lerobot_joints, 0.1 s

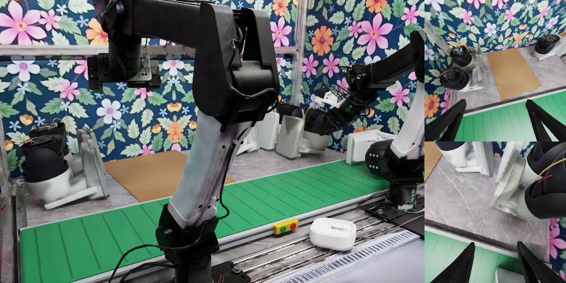R joints -24 69 46 -30 -23 -32, 312 -382 139, 65 11 -75, 24 -97 7, 69. L joints 10 65 75 -47 20 14, 334 294 315, 79 -22 -58, -27 -96 0, 96. Camera -436 544 411, 81 -51 -27, -53 -85 1
{"right_j1.pos": -23.9, "right_j2.pos": 69.0, "right_j3.pos": 46.3, "right_j4.pos": -29.6, "right_j5.pos": -22.8, "right_j6.pos": -32.3, "right_grip.pos": 72, "left_j1.pos": 9.7, "left_j2.pos": 65.2, "left_j3.pos": 74.7, "left_j4.pos": -46.6, "left_j5.pos": 20.3, "left_j6.pos": 14.2, "left_grip.pos": 99}

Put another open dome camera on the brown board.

{"right_j1.pos": -20.0, "right_j2.pos": 66.1, "right_j3.pos": 35.6, "right_j4.pos": 1.1, "right_j5.pos": -20.7, "right_j6.pos": -7.6, "right_grip.pos": 73, "left_j1.pos": 9.7, "left_j2.pos": 65.2, "left_j3.pos": 74.7, "left_j4.pos": -46.6, "left_j5.pos": 20.3, "left_j6.pos": 14.2, "left_grip.pos": 100}
